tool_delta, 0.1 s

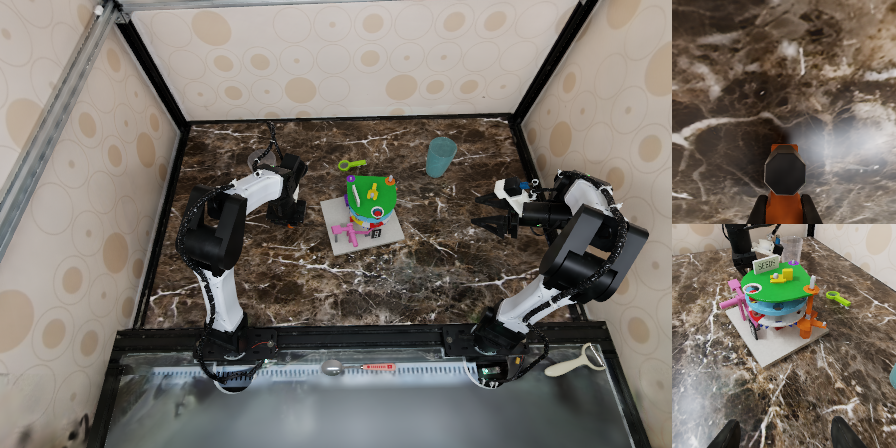R 330 743 429, -87 38 32, 34 0 94, 58. L -150 899 484, 0 100 7, 99 1 -12, 19. Camera 923, -2 88 47, 100 2 0

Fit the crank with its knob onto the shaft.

R500500500500500500501 L507502440499503502481
